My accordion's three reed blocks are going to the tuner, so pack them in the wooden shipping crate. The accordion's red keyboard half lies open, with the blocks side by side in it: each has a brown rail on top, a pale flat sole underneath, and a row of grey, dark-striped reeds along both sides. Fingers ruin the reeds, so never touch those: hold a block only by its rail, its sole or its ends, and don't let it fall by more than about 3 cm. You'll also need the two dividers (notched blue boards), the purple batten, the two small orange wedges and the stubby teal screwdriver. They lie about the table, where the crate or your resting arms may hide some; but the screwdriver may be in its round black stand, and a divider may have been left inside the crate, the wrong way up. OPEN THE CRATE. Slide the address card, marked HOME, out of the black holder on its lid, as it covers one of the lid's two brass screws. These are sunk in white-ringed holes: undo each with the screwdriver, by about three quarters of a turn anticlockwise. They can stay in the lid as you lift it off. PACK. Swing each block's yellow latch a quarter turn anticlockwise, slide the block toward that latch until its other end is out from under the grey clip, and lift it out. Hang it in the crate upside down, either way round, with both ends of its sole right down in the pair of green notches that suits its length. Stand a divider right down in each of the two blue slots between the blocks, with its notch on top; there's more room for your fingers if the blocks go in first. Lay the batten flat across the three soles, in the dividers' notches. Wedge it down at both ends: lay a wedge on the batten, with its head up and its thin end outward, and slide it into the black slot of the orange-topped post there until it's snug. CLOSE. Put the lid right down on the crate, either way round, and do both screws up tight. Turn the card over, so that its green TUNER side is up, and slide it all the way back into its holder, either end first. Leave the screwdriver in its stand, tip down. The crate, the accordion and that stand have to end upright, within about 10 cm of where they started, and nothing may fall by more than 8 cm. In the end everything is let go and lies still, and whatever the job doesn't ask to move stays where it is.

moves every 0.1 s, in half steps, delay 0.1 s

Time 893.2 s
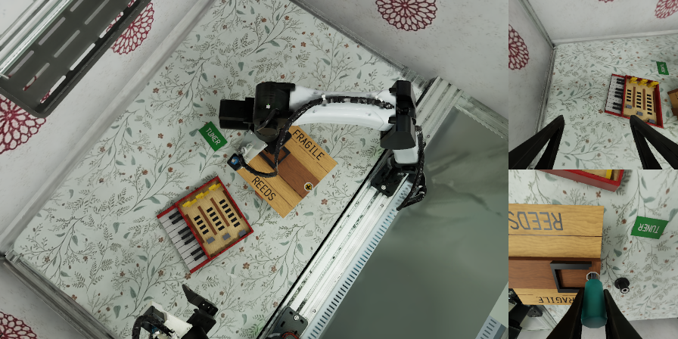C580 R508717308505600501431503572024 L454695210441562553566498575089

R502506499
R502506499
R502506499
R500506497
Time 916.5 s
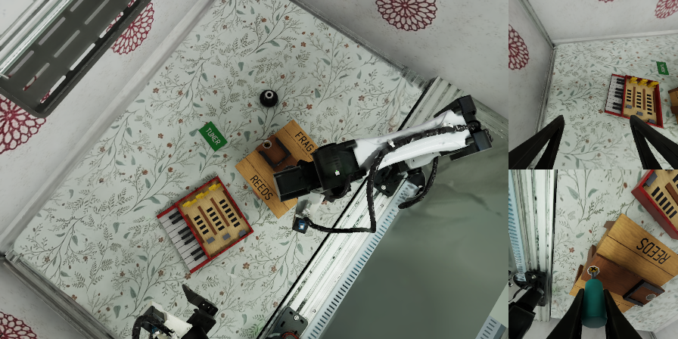C580 R533713278504600503407502538024 L454695210441562553566498575089

R500506500500486500490
R499506498498490501490
R499506498498492501490
R499506498
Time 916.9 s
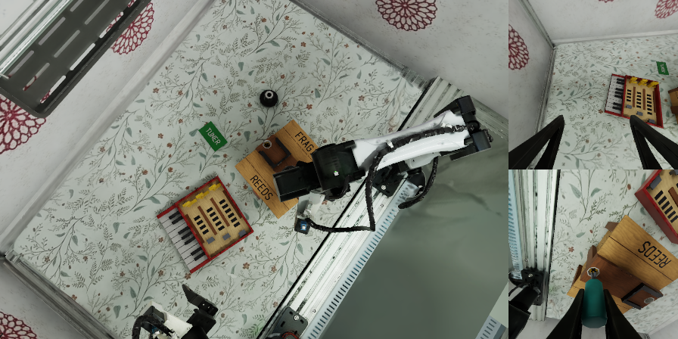C580 R533714278504600503406502533024 L454695210441562553566498575089

R499506498
R502504499
R502504499500496500490
R502502499
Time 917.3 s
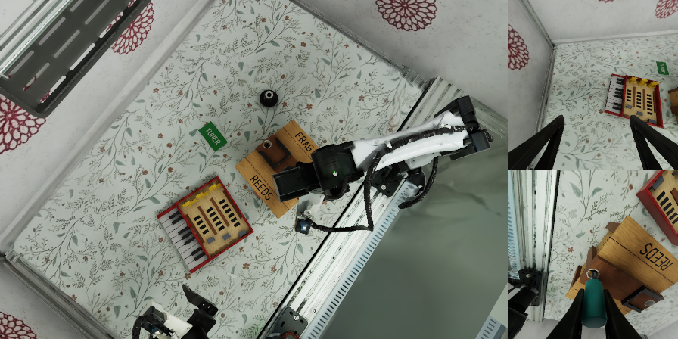C580 R533715278503600503405502532024 L454695210441562553566498575089

R500504500500494500490
R500504500500492500490
R500504500500492500490
R500504500500500500490
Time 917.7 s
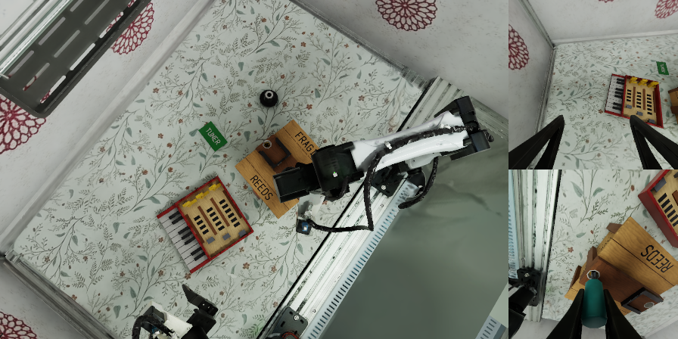C580 R533715278503600503404502529024 L454695210441562553566498575089

R500504500499508498490
R501504502499514498490
R500504500499520498490
R500506500499510498490
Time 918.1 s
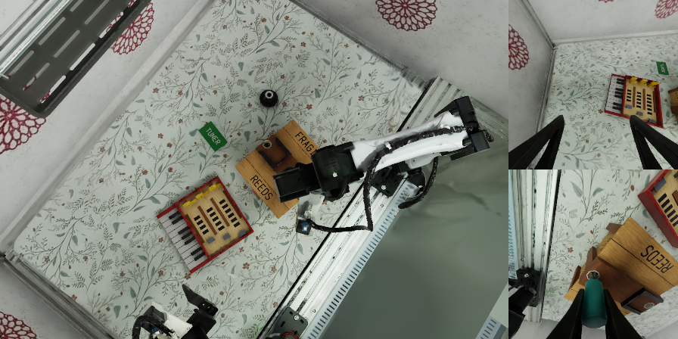C580 R533716278503600503405502531024 L454695210441562553566498575089

R500508500499500498490
R503506500
R503506500
R503506500
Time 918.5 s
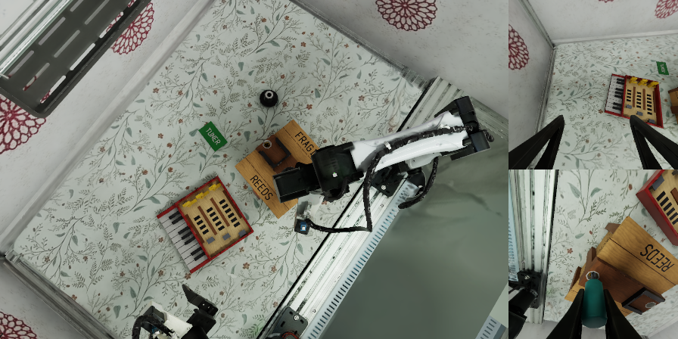C580 R533716278503600503405502532024 L454695210441562553566498575089

R503506500
R503506500
R503506500
R503506500
R503506500
R503506500
R502506499
R502506499
R503506497
R502506499
R503502500
R503498500
R504494499
R506490500
R506486500
R506484500
R506482500
R506478500
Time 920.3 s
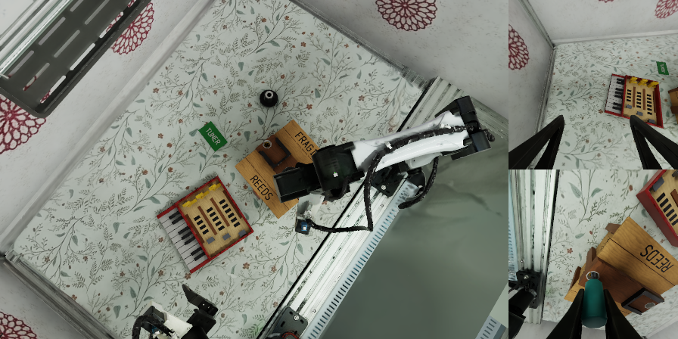C580 R533716278503600503405502531024 L454695210441562553566498575089

R500478500
R499478498
R496480498
R496480498
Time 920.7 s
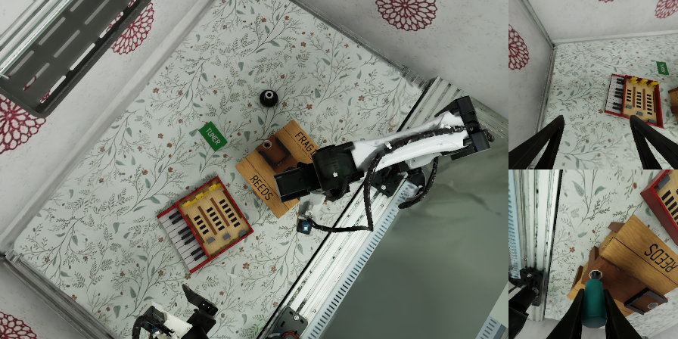C580 R534716278505600503405503531024 L454695210441562553566498575089

R496480498
R496480498
R497482500
R497490500
R498496501
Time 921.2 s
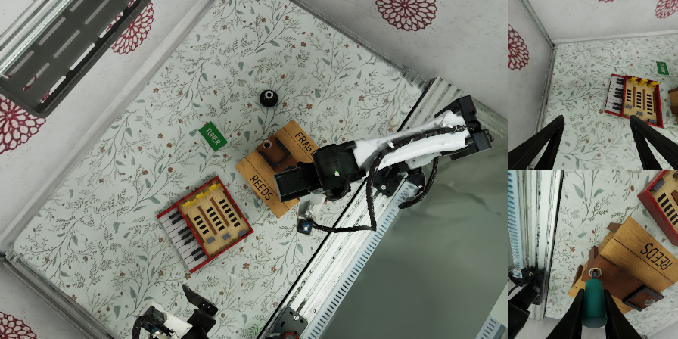C580 R534714278504600503405503531024 L454695210441562553566498575089

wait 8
R496502501
R496504501
R496506501
R498508501
R500510500
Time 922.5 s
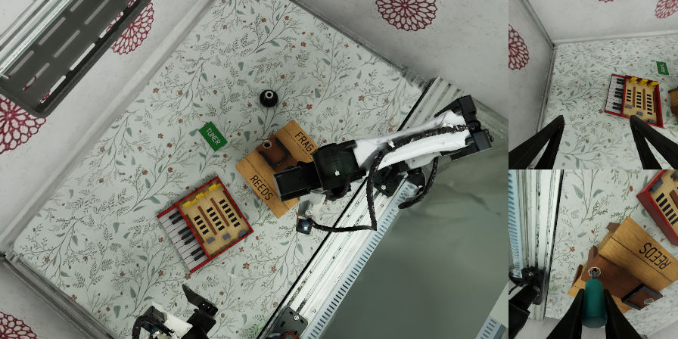C580 R533713278504600502405503531024 L454695210441562553566498575089

R501512502500498500490
R504514502502496499490
R504514502502494499490
R504512502502492499490
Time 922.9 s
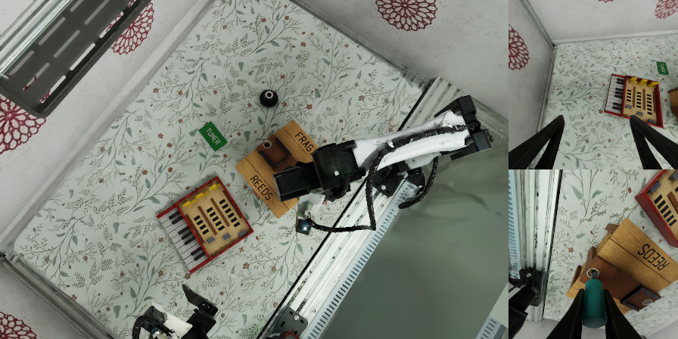C580 R533714278503600502405502531024 L454695210441562553566498575089

R504512502502490499490
R507514502502490499490
R507514502502500499490
R507512502500512497490
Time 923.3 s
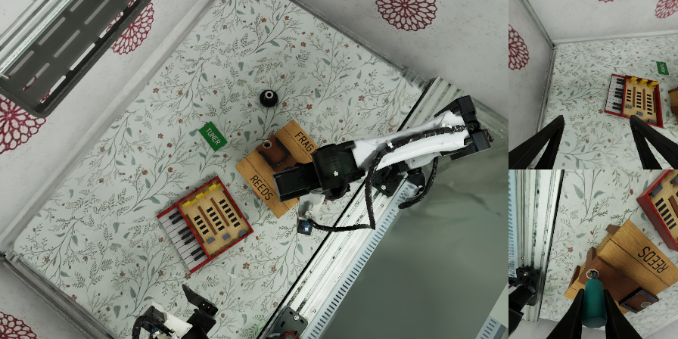C580 R532715278503600502404502527024 L454695210441562553566498575089

R504510502502520499490
R504510502502526499490
R506512500502512499490
R507512502502498499490
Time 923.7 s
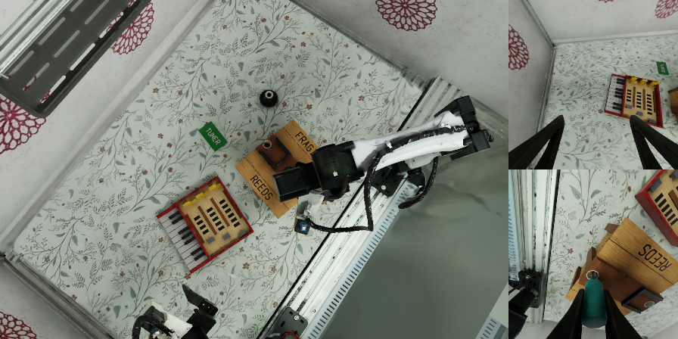C580 R532715278503600502406502533024 L454695210441562553566498575089

R507512502502494499490
R507510502502494499490
R506508500
R507506502
